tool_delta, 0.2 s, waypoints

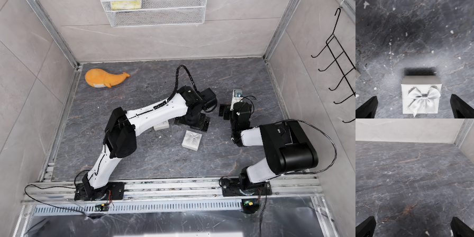R 250 756 499, 10 40 91, 99 -7 -8, 95. L 48 742 376, 6 99 12, 95 -2 -30, 95. Camera 829, -2 87 49, 100 2 0

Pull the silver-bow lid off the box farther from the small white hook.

L479510504503484502500
